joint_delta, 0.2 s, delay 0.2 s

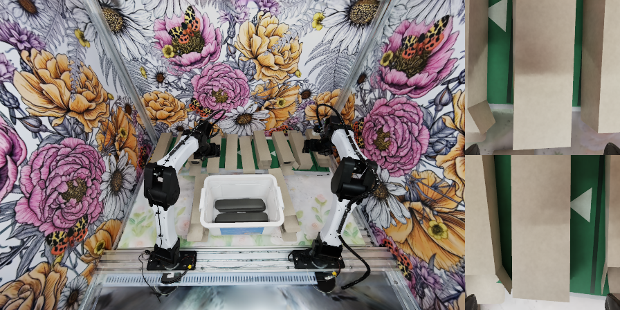R joints -13 117 108 -60 -12 -8, 471 -375 150, 40 13 -91, -1 -99 -15, 89. L joints -16 114 104 -55 0 -18, 460 167 149, 39 -11 -91, 0 -99 12, 90. Camera -176 30 853, 67 2 -74, 0 -100 -3

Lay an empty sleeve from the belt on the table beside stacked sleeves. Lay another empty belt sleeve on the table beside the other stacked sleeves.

R522613617505511520501 L468617652433394517501
